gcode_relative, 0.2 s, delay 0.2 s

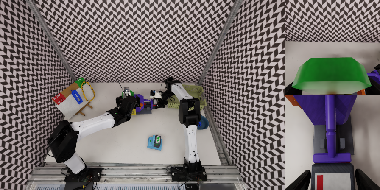R 462 -145 72, -2 60 -80, 100 1 -1, 77. L 411 51 215, 94 2 -35, 3 -100 0, 93. Camera -111 -40 878, 63 0 -78, -1 -100 0

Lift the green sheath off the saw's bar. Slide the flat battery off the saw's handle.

T1 G91 G1 X-0.3 Y0.0 Z0.0 A0.0 B0.0 C0.0 S76.0
T2 G91 G1 X0.2 Y-0.8 Z0.5 A-0.1 B0.1 C-0.2 S93.3
